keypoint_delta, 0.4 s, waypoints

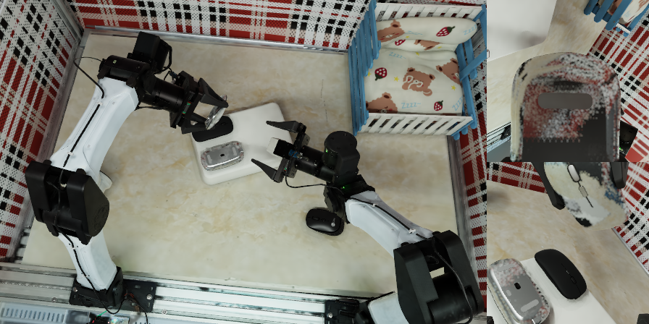R 60 750 318, -86 21 46, 37 -37 86, 86. L -50 702 367, 85 51 -9, 49 -74 46, 55. Camera 919, 1 94 34, 100 -2 0

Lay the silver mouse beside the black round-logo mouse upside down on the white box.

R537486439556588499564625494 L564536534436596468462527563
